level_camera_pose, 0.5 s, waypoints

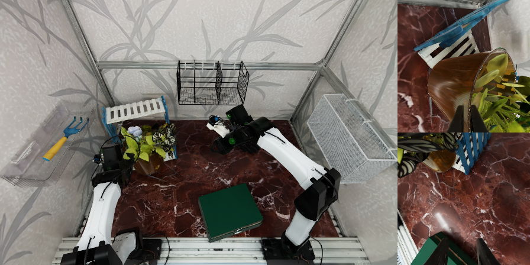R 74 635 460, -57 79 21, 61 24 75, 35. L -305 697 439, -11 67 73, 24 -70 67, 9. Camera 883, 0 76 65, 100 -1 0
R519659365443579521561524575035 L424674360489567573524430567009

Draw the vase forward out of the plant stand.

R517663371457585531583524550034 L435668348512561578542425552000
